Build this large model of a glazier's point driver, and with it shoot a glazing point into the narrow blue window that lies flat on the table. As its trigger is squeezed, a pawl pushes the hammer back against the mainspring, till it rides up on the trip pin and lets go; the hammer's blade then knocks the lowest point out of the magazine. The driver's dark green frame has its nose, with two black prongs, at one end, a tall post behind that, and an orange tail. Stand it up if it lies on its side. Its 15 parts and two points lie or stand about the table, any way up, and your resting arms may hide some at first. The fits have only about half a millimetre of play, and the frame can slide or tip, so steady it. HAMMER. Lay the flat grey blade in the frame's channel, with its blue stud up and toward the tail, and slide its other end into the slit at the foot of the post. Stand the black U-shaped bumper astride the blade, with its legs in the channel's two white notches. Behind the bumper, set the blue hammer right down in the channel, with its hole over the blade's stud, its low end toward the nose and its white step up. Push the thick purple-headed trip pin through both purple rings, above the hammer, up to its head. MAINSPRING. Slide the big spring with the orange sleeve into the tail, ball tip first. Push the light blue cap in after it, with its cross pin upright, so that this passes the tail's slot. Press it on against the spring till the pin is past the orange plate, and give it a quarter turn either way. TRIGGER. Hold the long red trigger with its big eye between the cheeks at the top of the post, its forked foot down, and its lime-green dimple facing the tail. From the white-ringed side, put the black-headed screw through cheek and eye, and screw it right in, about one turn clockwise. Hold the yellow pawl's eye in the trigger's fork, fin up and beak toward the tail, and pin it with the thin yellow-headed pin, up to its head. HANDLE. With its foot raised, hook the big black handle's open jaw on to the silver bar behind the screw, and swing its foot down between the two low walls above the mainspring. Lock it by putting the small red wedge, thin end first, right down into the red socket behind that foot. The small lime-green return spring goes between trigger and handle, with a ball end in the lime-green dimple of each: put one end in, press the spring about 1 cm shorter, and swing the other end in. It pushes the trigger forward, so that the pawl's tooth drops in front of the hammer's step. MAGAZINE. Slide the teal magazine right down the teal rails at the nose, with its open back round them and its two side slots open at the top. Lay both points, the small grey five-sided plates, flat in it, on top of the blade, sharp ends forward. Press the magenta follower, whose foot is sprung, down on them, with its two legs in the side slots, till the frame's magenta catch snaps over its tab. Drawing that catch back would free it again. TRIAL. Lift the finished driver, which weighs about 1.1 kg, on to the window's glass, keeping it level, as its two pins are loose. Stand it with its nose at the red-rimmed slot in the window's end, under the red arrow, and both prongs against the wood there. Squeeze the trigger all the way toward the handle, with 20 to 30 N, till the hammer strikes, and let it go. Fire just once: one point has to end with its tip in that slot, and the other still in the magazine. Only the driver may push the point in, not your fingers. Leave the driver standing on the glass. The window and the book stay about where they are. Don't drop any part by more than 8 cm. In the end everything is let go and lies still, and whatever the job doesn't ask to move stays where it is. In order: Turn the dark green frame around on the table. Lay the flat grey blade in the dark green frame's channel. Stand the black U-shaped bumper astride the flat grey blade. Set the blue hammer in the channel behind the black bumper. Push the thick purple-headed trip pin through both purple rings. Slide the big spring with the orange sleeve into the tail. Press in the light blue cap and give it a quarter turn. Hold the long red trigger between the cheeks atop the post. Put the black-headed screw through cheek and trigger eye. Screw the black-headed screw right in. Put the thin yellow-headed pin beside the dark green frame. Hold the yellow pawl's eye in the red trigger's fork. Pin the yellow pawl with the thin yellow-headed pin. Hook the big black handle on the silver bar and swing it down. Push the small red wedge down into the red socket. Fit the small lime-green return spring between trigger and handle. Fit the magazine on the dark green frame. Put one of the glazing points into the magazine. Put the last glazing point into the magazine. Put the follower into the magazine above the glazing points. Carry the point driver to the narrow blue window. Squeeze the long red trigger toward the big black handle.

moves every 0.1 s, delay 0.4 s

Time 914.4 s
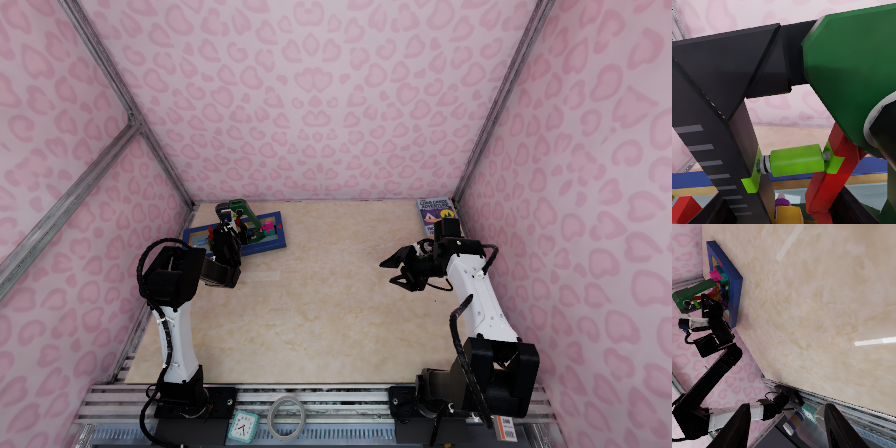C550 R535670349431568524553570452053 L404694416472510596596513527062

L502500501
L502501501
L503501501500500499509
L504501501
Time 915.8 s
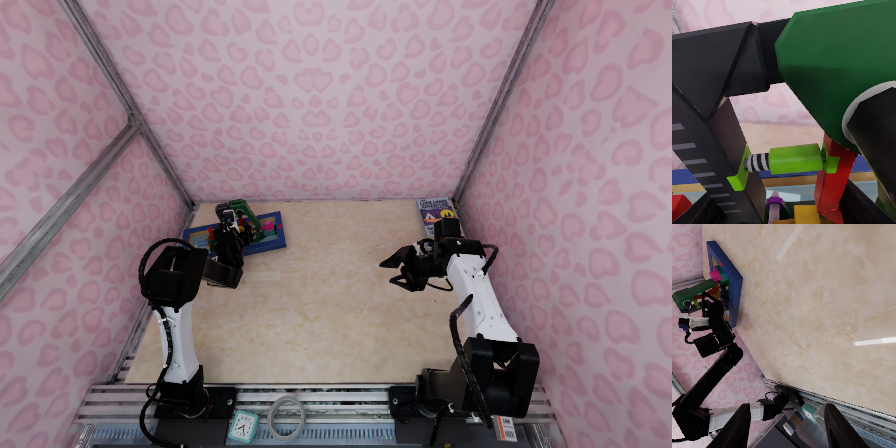C550 R535670349431568524553570452053 L406694416471510595595513528076

L497498503
L496498503
L496498503
L496498502
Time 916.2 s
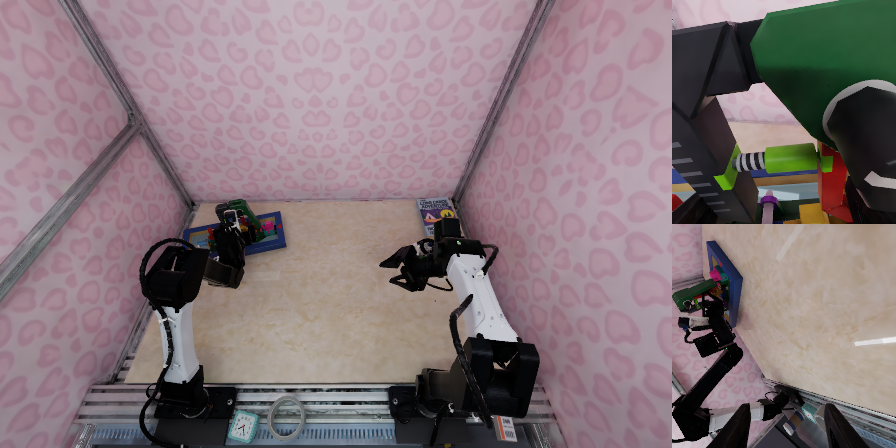C550 R535670349431568524553570452053 L408694416472511596596513526092

L496498502
L497498501
L497498501
L497498501
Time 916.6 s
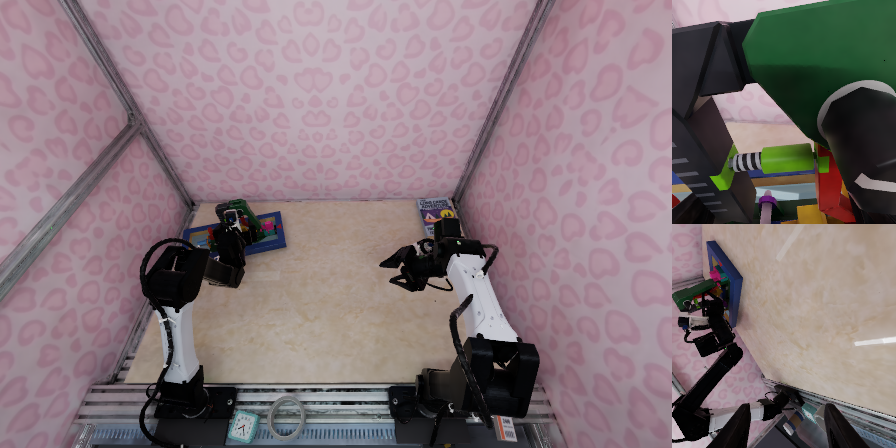C550 R535670349431568524553570452053 L408694416472511595596513526092

L497498501
L497498500
L498498500
L498498500
L498498500
L498498500
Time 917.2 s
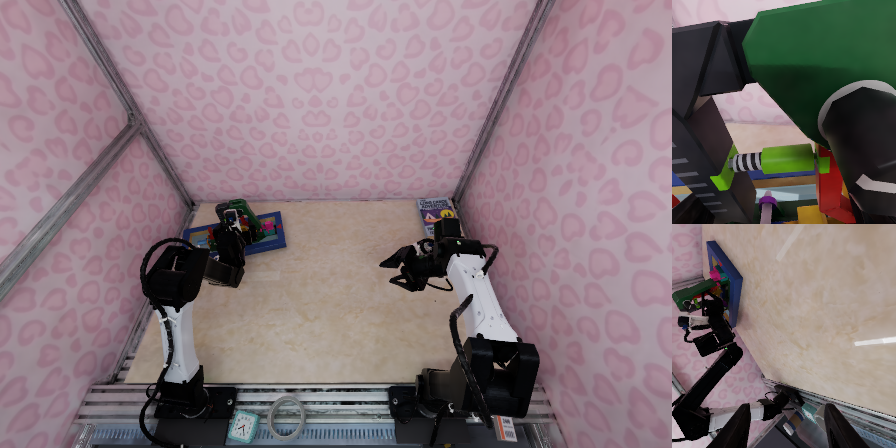C550 R535670349431568524553570452053 L408694417473511596596513526092

L498498500
L498498500
L498498500
L498498500
L498498500
L499498498
L499498497
L499498493
L500497489
L501497483
L502497478
L503496473
L503495472
L502493476
L500489479502497499500
